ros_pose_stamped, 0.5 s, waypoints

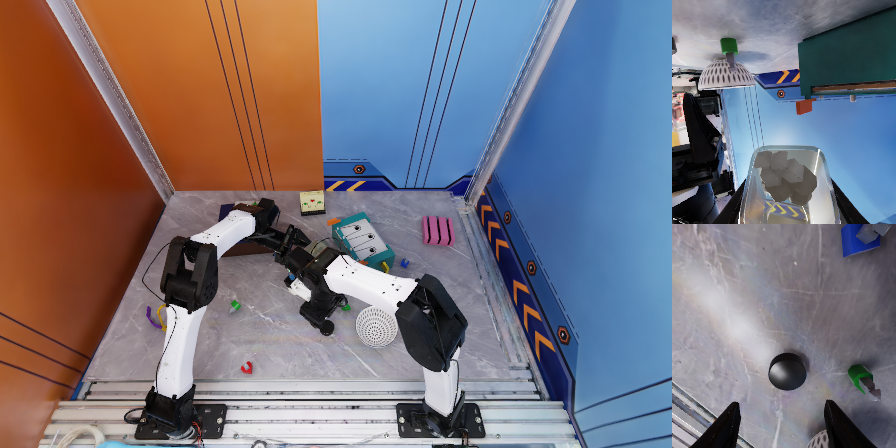R 232 -22 80, 2 6 -100, 82 -58 -2, 59. L 391 12 135, -28 -93 -26, 95 -31 9, 45. Camera -134 -58 879, 65 0 -76, 0 -100 0
right_pose: {position: {x: 0.2324, y: -0.0218, z: 0.0797}, orientation: {x: -0.888, y: -0.458, z: -0.023, w: 0.023}}
right_gripper: {position: 0.0593}
left_pose: {position: {x: 0.3914, y: 0.0122, z: 0.1352}, orientation: {x: 0.657, y: 0.445, z: -0.471, w: 0.385}}
left_gripper: {position: 0.0450}

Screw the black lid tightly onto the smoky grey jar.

right_pose: {position: {x: 0.2265, y: -0.0340, z: 0.0591}, orientation: {x: -0.890, y: -0.456, z: 0.004, w: -0.006}}
right_gripper: {position: 0.0603}
left_pose: {position: {x: 0.3914, y: 0.0123, z: 0.1351}, orientation: {x: 0.657, y: 0.445, z: -0.472, w: 0.385}}
left_gripper: {position: 0.0342}
